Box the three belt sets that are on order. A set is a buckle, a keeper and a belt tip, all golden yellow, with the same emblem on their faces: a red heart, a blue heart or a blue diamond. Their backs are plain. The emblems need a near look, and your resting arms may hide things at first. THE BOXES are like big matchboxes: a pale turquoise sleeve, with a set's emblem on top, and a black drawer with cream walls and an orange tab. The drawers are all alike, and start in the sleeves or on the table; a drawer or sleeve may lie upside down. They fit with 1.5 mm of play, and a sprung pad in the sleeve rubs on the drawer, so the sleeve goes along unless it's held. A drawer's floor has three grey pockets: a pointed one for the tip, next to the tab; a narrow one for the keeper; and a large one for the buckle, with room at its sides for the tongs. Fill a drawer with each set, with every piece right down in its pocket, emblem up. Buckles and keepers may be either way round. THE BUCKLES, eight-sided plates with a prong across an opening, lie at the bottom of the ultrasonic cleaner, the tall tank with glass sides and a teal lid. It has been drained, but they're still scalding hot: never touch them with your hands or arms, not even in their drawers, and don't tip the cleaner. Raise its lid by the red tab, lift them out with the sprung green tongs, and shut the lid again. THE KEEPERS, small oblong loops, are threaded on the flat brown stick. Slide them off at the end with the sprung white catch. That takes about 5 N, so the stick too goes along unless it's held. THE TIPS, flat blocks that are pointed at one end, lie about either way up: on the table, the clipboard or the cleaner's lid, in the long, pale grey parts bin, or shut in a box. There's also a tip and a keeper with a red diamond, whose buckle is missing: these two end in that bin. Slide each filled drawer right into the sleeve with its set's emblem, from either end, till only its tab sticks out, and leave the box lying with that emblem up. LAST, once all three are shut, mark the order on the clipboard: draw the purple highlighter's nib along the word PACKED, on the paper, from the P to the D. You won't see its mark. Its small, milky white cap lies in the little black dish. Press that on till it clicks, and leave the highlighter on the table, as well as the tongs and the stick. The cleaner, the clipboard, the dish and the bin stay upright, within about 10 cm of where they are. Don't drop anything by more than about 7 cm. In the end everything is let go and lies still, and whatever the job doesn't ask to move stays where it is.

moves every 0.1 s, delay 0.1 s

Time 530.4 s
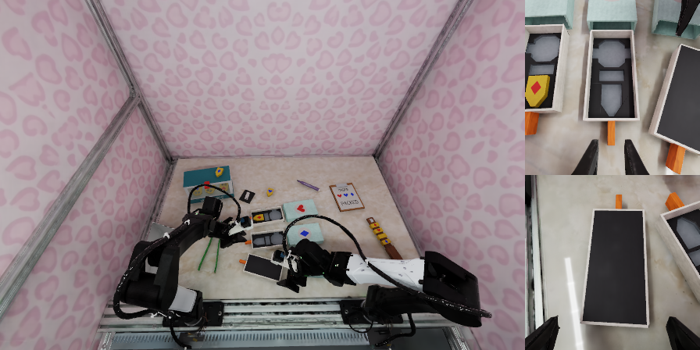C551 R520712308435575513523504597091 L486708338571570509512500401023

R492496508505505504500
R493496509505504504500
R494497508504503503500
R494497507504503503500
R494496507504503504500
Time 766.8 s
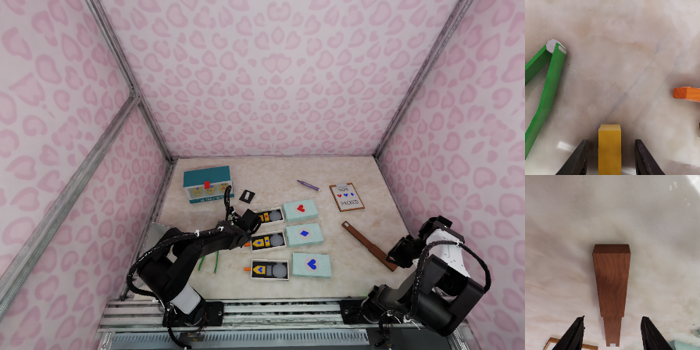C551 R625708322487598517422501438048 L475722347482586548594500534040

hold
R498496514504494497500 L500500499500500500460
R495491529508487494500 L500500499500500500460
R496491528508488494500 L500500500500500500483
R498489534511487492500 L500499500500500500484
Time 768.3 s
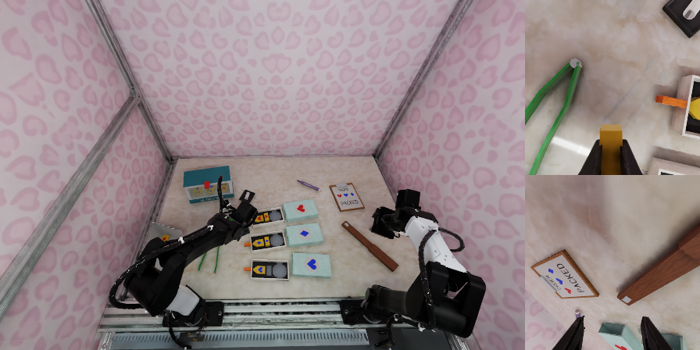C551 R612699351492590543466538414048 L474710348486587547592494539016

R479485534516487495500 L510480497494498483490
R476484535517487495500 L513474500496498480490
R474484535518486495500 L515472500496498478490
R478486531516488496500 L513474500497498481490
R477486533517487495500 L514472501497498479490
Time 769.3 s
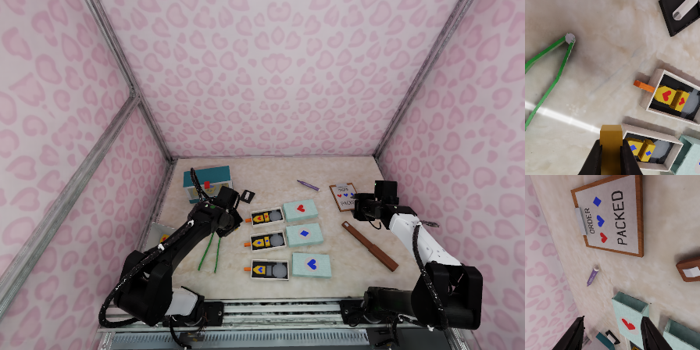C551 R593691369482576563499564423048 L475700347515593533578468553016

R469484530518486496500 L515468500498499478490
R467479530521485497500 L516466499498498476490
R471482526518487498500 L515468500499499479490
R467482524519486498500 L516466500499499478490
R463482521520485498500 L517464500498499476490
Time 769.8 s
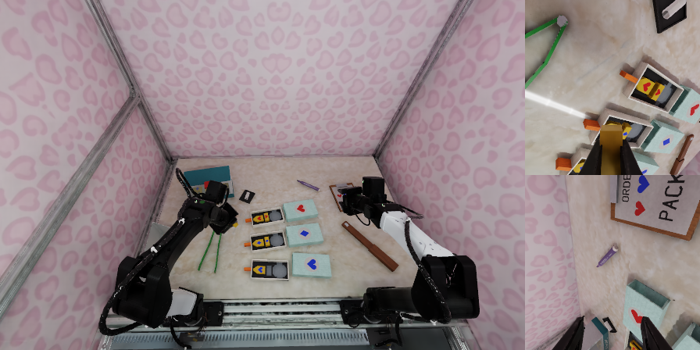C551 R582687376474567569514574434048 L476694347532590530566457561016

R465484518519487499500 L515466501499499479490
R462485513519486500500 L515465500499499478490
R460484510520486500500 L516464499499499477490
R462484509519487500500 L515465500499499478490
R458482507520487501500 L515462500500499478490
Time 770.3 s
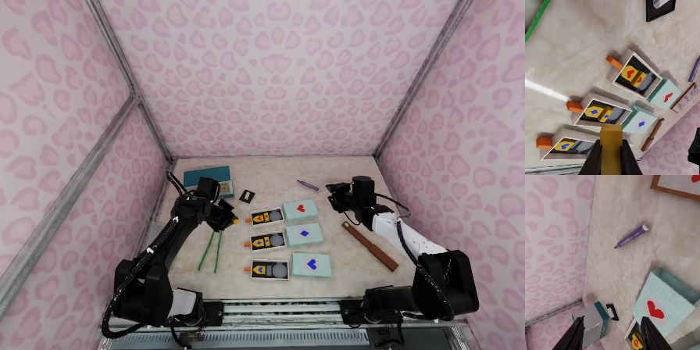C551 R568684379463556574526583450048 L478689348547584527552449568016

R457481505520487502500 L516461500500499477490
R459482503519487502500 L515462499500499478490
R458480502520487502500 L515460499500498477490
R457479501522487502500 L515459499500498476490
R458480500521487502500 L514459500501499477490
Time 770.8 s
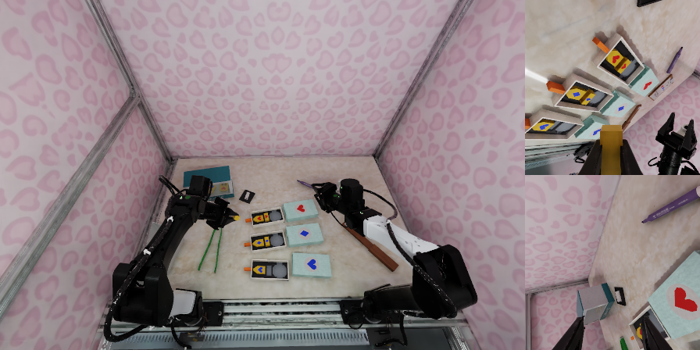C551 R553680378451545575532589468048 L479683348561575527536444575016

R457479499521487503500 L514459501501499476490
R457477499522487503500 L514458501501499475490
R459477498521488504500 L514459501502499476490
R458477495522487504500 L514459499502499476490
R457475493522487504500 L514460498501499475490
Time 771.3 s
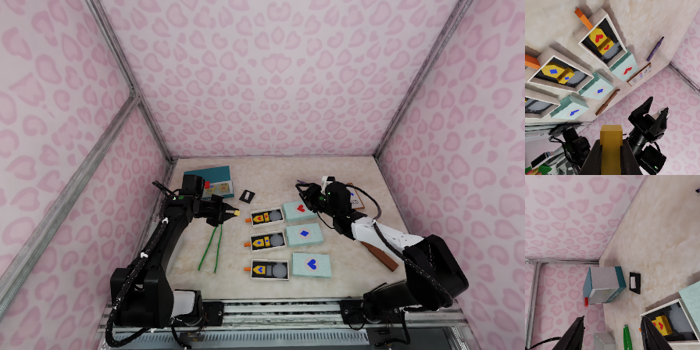C551 R537677376439532572535593488048 L481675349573562529517442580016

R460476492521488505500 L512464497500500477490
R459475487522487506500 L512464497499500476490
R459472484523487507500 L512463497500500476490
R462472483522487507500 L511464495500500477490
R463472478522487507500 L509468495502502482490
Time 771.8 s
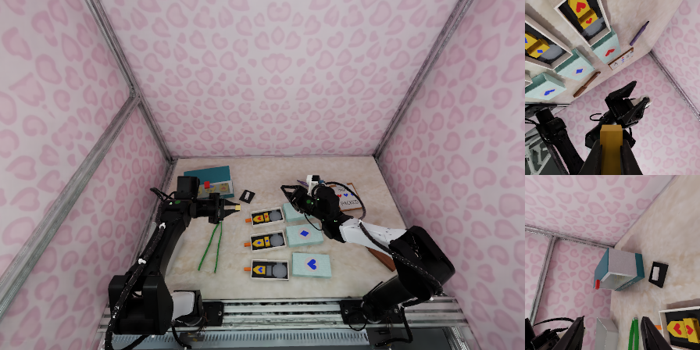C551 R522674372428519566534594509048 L483668350582547533499445583016

R465472475522487508500 L508473496504503487490
R466473473521488509500 L507478496505504491490
R466475469521488509500 L507482495505505492490
R468476466520488510500 L506482494505505493490
R471476466519488510500 L506483493505505494490
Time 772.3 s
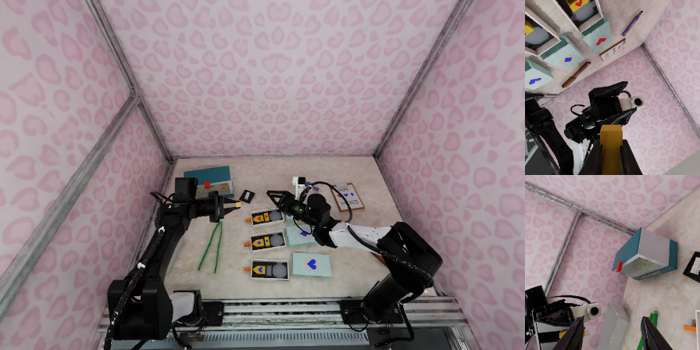C551 R508669363418505556526592530048 L483665350585540534492446584016

R481478474516491509500 L505485494504505495490
R485479478515493509500 L504490495503504496490
R487481479514494508500 L502494497501502498490
R487484479513494508500 L501497499
R489485480512494507500
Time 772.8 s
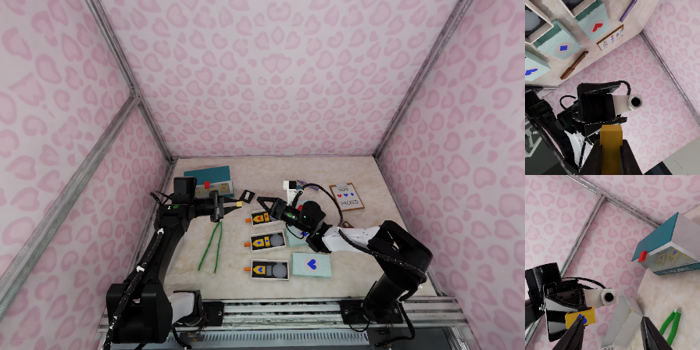C551 R499665355412494548518588543048 L485661349588534532492444582016

R492485484511495507500
R493486485510495507500
R493486485509495507500
R493486485509495507500
R493485486509496507500
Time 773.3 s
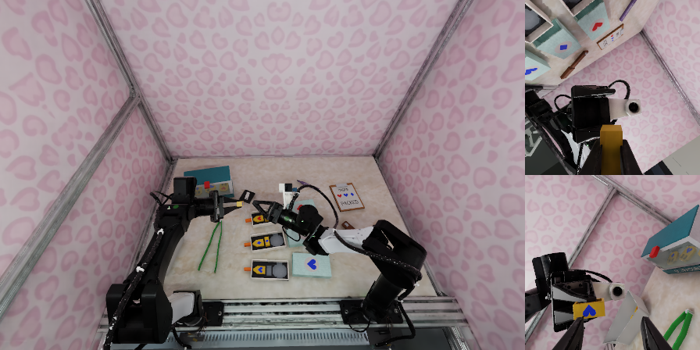C551 R496664351411490544514586549048 L485661349588534532492443582016

R494485487509496507500
R496486489508497506500
R498485491507497506500
R499485493507498506500
R499486493507498506500
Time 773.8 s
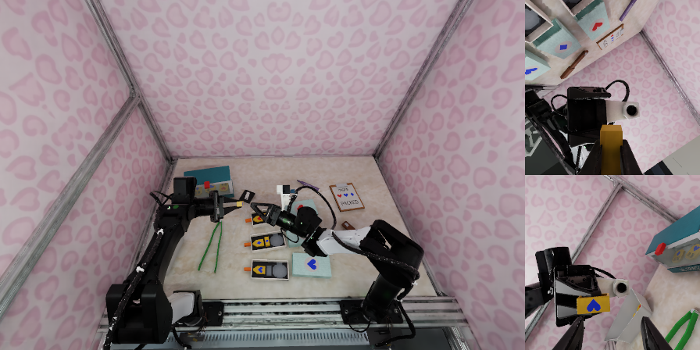C551 R494664350410489541513585551048 L485661349588534532492443582016

R499485493507498506500
R499486493506498506500
R499487494506498506500
R500489495505499505500
R501491497503499504500
R502493498502500502500
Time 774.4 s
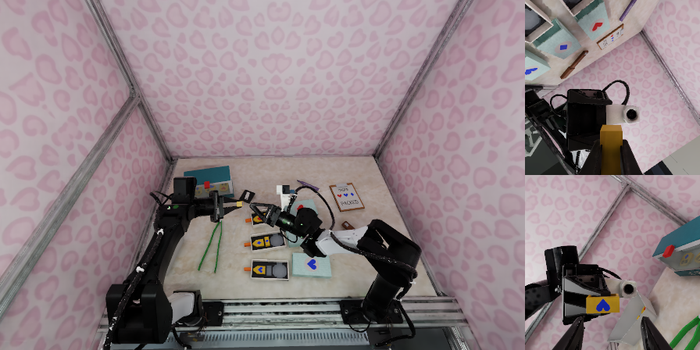C551 R494662348410483539508583555048 L485661349588534532492444582016

R501496499
hold
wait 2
R494499499
R488499498499499500500
R487499499
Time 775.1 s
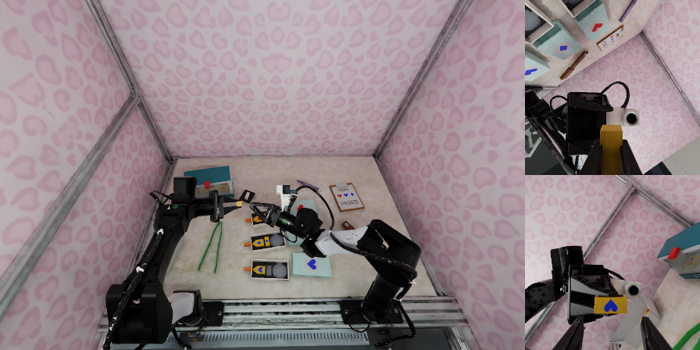C551 R493660347409481538507583556048 L485661349588535532492444582016

R486500504
R487503507
R487504508498502499500
R488504508498503499500
R492504509498503499500
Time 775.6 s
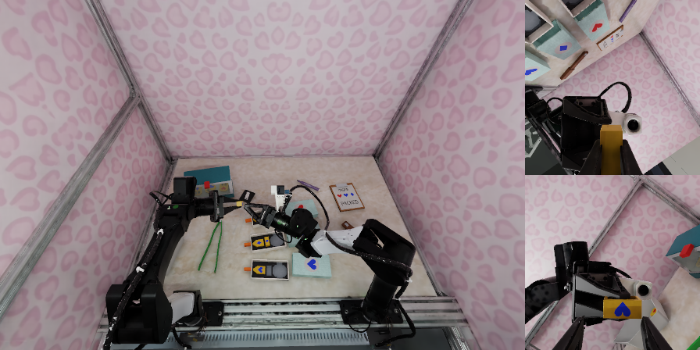C551 R489659346409480535504582557048 L485661349588535532492443582016

R492505509498503498500
R491505509498503498500
R489505509498502498500
R491506508498502498500
R494506507498502498500
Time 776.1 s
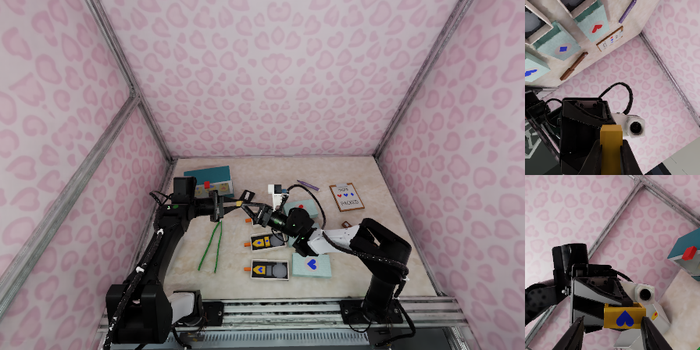C551 R486659347409479536504582557048 L484661349588535533492443582016

R495506505498501498500
R495506505498501498500
R495506505498501498500
R495506505497501498500
R496506504498501498500
R497507503498501498500 L501499499
